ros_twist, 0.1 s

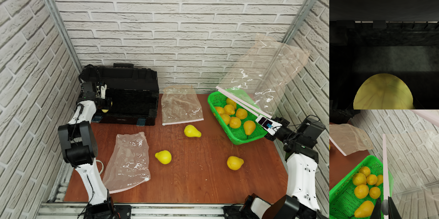R 329 -361 282, 88 39 -28, 45 -50 73, 10. L 535 396 139, 67 -5 -75, -6 -100 1, 51. Camera -120 64 895, 63 0 -78, 0 -100 1

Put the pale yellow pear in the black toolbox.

right_twist: {linear: {x: 0.000, y: 0.000, z: 0.000}, angular: {x: 0.00, y: 0.00, z: 0.00}}
right_gripper: {position: 0.000}
left_twist: {linear: {x: 0.046, y: -0.004, z: -0.078}, angular: {x: 0.02, y: 0.23, z: 0.00}}
left_gripper: {position: 0.036}
